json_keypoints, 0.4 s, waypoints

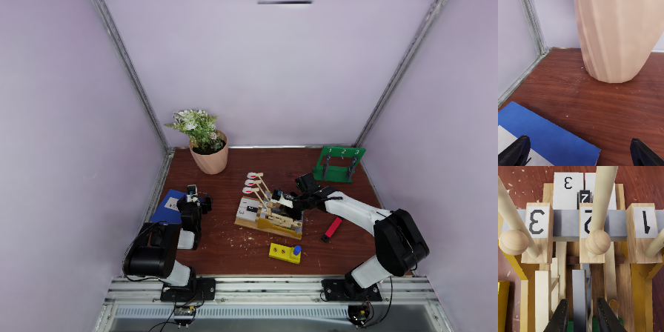R 283 -63 93, 14 60 -79, 97 -23 0, 24. L 358 325 95, 94 19 -28, 17 -98 -9, 86. Camera -123 67 884, 64 1 -77, 0 -100 -1
{"right": {"points": [266.6, -135.0, 187.8, 261.8, -57.8, 93.4, 304.6, -67.9, 93.3]}, "left": {"points": [245.1, 303.1, 128.1, 367.2, 273.2, 90.4, 349.3, 377.5, 99.5]}}

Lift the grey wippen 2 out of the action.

{"right": {"points": [266.8, -135.0, 187.2, 267.3, -59.3, 92.6, 299.5, -66.9, 92.5]}, "left": {"points": [245.2, 303.2, 128.2, 367.3, 273.3, 90.7, 349.4, 377.6, 99.6]}}
